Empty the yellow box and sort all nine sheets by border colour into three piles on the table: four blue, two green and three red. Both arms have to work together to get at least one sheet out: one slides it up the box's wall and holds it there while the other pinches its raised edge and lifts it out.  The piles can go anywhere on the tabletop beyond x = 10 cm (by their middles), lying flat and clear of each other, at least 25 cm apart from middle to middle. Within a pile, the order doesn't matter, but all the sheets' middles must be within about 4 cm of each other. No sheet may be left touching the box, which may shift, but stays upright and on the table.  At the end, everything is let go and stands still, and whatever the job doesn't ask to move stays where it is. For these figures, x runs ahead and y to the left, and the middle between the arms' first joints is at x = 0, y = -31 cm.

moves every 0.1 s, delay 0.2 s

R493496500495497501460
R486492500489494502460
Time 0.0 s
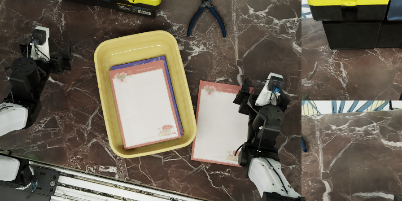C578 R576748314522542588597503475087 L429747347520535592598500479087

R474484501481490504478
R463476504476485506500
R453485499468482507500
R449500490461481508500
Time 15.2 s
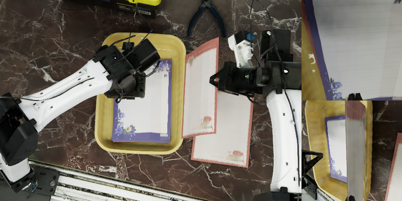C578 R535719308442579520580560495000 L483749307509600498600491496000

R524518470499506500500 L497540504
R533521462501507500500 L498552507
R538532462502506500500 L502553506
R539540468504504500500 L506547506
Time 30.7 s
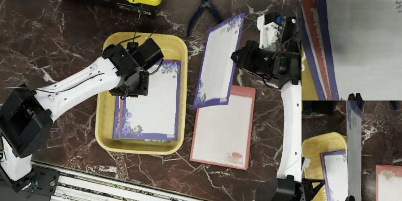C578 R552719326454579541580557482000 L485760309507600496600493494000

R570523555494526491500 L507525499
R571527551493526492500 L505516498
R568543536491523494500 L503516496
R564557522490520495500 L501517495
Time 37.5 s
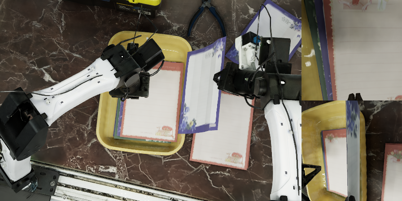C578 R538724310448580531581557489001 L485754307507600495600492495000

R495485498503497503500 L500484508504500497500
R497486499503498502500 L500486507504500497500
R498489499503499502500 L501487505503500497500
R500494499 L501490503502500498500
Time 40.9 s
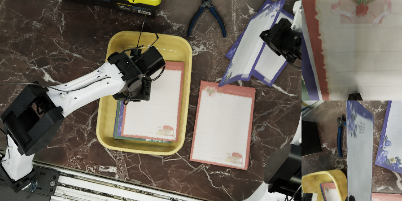C578 R572723342461576551571561464001 L487767309508600497599492492000

R549559513496513500500 L502517497
R542572501498508500500 L501517496
R535579491499504499500 L500517496
R532574490502502498500 L500517496
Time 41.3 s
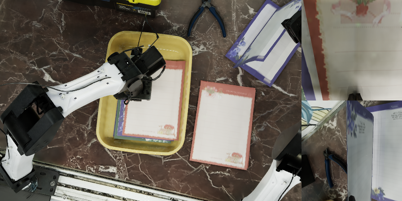C578 R589734351469577555563560451001 L488767310509600498599491492000

R529559495506499496500 L504517493499502499500
R527553498507497496500 L508516491498502496500
R521545501506497497500 L514516490498502493500
R516542500504496498500 L519516489497502490500
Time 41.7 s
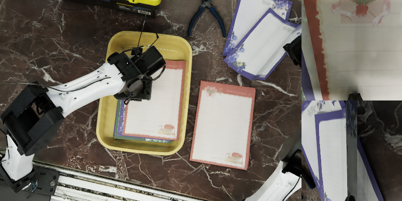C578 R598757344471579553559559445001 L488768310510599499599490492000

R509530500503497499522 L523516488496502488500
R505526497500497499522 L524516487496502488500
R508519491498498500539 L523516487495501488500
R514506488498498500525 L523516486495501488500
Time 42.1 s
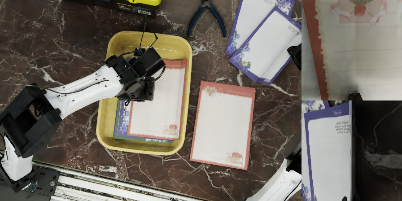C578 R603763344472576558561561449014 L492767309520598500598480491000

R514487489498498499513 L521516486495501488500
R510471491497498498500 L521516485495501488500
R494455497497496495500 L518516485495501490500
R481445497496494493500 L514516486495501492500
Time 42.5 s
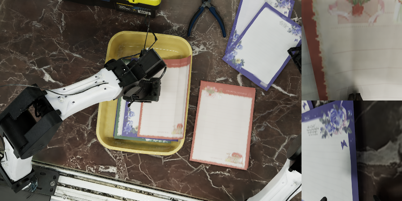C578 R606765340472578556561559447046 L500767308535594498593465491000

R457450488496490492500 L507517487495501497500
R438460480495486492500 L502517488495501500500
R425477471494483493500 L498517489496501502500
R423490466492483493500 L497517490496501503500
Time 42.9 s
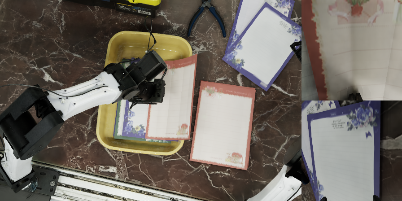C578 R600750339473580553566555449046 L505767307545589497589455491000

R426496466492483493500 L496517490496500503500
R429496467493484493500 L496517491496500503500
R430493468495484493500 L495517491496500504500
R430491468495484493500 L494517491496501504500
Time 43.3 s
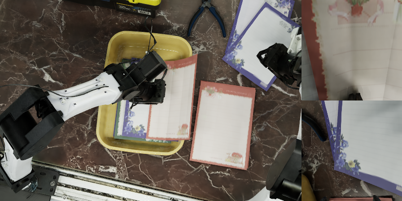C578 R574745329468585543577549460046 L506767307546589497588454491000

R431491469495484493500 L494517491496501504500
R431492469494485493500 L493516492497501505500
R432496467493486493500 L492516492497500505500
R433498466493487493500 L492516492497500505500
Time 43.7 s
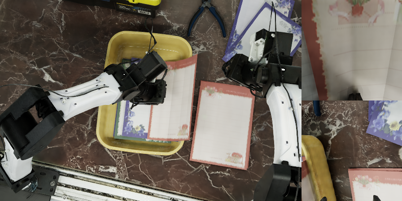C578 R549741320465588533586544475046 L506768307547588496588453491000

R444511471494491494500 L492516492497500505500
R455523477495494494500 L491516492497500506500
R475531488496499495500 L491516492497500506500
R487531498499501496500 L491516493497500506500
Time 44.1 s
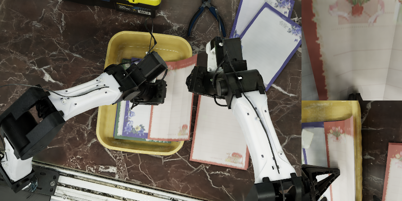C578 R526741310464590523591539490046 L507768307547588496588453491000

R496521506500502497500 L491516493497500506500
R499515507500502498500 L492515493497500505500
R499510506 L492515493497500505500
R499508504 L492515493497500505500
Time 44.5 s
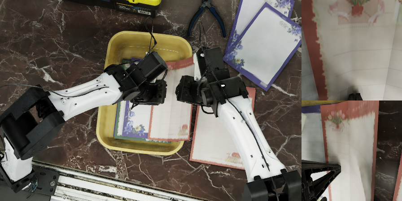C578 R521747307466592521592537490046 L507768307547588496588453491000

R499508502 L491516493497500506500
R500509501 L491516493497500506500
R500508500 L491516493497500506500
R500505500 L492515493497500505500
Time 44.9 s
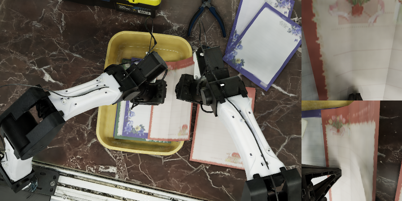C578 R521748308466592522592537489046 L507768307547588496588453491000

L492515493497500505500
L492516493497500505500
L491516493497500506500
L491516493497500506500
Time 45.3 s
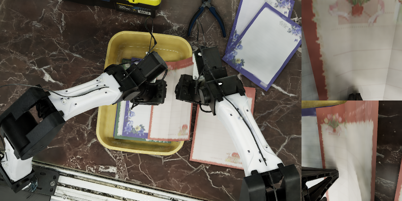C578 R521749308467592520593535489046 L507768307547588496588453491000

R499501500500500500460 L491516493497500506500
R499502500500500500460 L491515493497500505500
R500502500500500500475 L492515493497500505500
R500504500 L491516493497500505500
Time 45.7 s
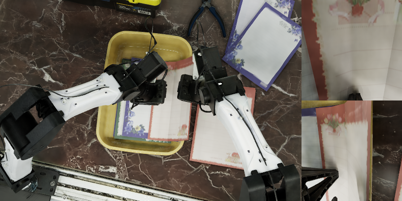C578 R521749308468592521593535489014 L507768307547588496588453491000

R500504500 L491511493497500506500
R500505500 L491506492497500506500
R504497499500500501500 L491493493497500506500
R507489499500500503500 L491480494498500506500
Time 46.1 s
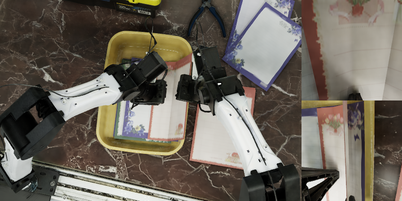C578 R521750308468592521593535489000 L507768307547588496587452491000

R515469498500500507500 L480470497498500512500
R521450497501500511500 L471459503501500516500
R531429496503499516500 L459452510503500521500
R535417493505498520500 L451448515506501525500
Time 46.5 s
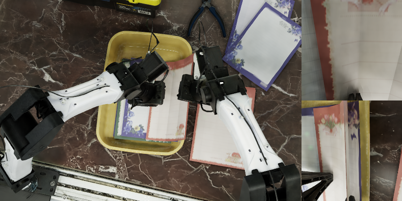C578 R523748308466592519592537487000 L503766305539592492592461493000

R533425488504496520500 L452452515506502523500
R528439483502494519500 L453459514506501521500
R511463481500493514500 L465471508504501514500
R499478482500493510500 L477479505503501508500
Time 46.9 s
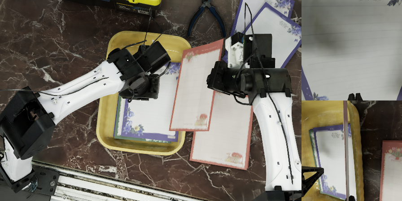C578 R537727311454585526585551485000 L493756308518598494598482491000

R493487486500494507500 L488482505503501503500
R493488491501495506500 L495482507504501499500
R494489493502496505500 L499481508504501498500
R496489495502497504500 L500481509504501497500
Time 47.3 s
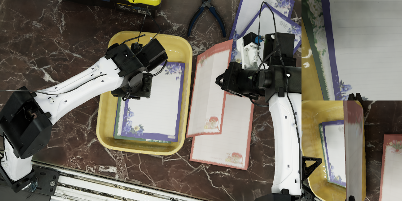C578 R539723308447581524581557486000 L486754307506600494599494491000

R497490496502498503500 L501483508504500496500
R498491498502499502500 L500487506503500497500
R499492499 L501491503
R501493501 L501497500
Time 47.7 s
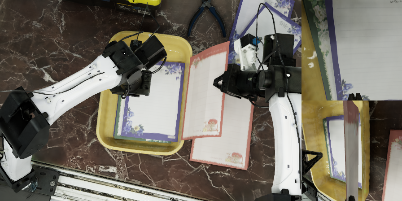C578 R538722307443580522580560489000 L486751309507600496599493490000

R501496501
R502499501
R502502501
R502502501
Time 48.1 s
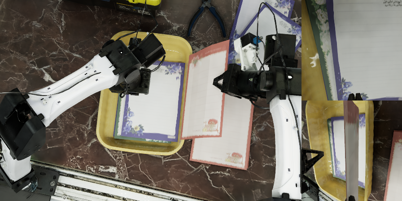C578 R537719307443579523579561490000 L486749310508600497599492490000

R501502500
hold
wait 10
R505506491
R510510483499502499500
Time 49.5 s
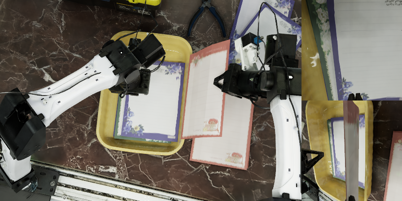C578 R538719307443579523579561490000 L486749309508600497599492490000

R519518469500503499500
R525521461502503499500
R530533462503502499500
R532542468503500500500
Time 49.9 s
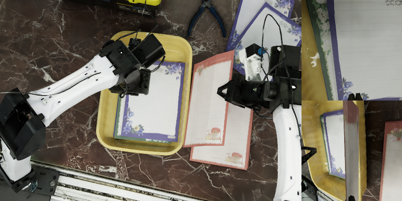C578 R542724300444579523579560485000 L486749309508600497599492490000

R531554482504498500500
R530560492504496501500
R527559500506494501500
R526558504506494501500
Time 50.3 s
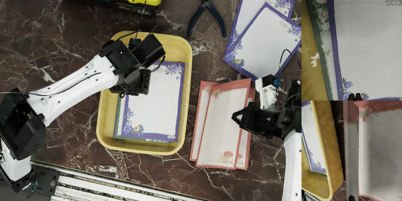C578 R553739288446580525578559479000 L486749309508600497599492490000

R523552504506494500500
R520546504506495500500
R515536504506495500500
R511529503505496501500
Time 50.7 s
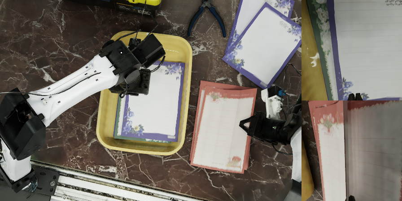C578 R562758286446580525578559481000 L486749309508600497599492490000

R506517502504496501522
R502509501503497502522
R505500498500498502517
R510493496499498503500
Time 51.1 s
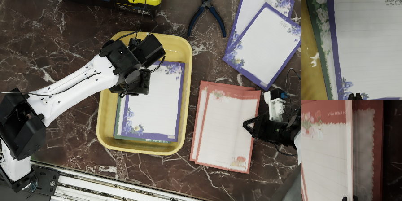C578 R567765287446580528580559485014 L486749309508600497599492490000

R510480495498498502500
R507468497498498500500
R499466499497497496500
R495466501496496493500
